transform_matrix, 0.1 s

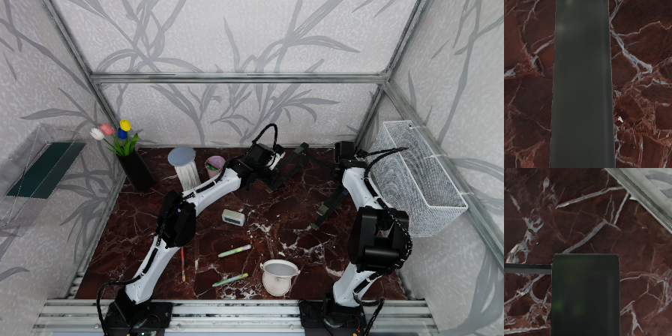R 417 -415 153, 40 -43 -81, -70 -71 3, 25. L 480 -144 129, 50 -53 -69, -71 -70 1, 25. Camera -119 -54 885, 64 0 -77, 0 -100 0
right matrix: 0.590 -0.699 0.404 0.417 -0.553 -0.715 -0.428 -0.415 0.588 0.029 -0.809 0.153; gripper: 0.025
left matrix: 0.486 -0.713 0.505 0.480 -0.483 -0.701 -0.525 -0.144 0.728 0.012 -0.685 0.129; gripper: 0.025

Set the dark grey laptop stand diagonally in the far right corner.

right matrix: 0.542 -0.706 0.456 0.428 -0.541 -0.709 -0.453 -0.418 0.643 -0.001 -0.766 0.169; gripper: 0.000
left matrix: 0.461 -0.702 0.543 0.488 -0.455 -0.712 -0.535 -0.147 0.762 -0.001 -0.647 0.141; gripper: 0.000
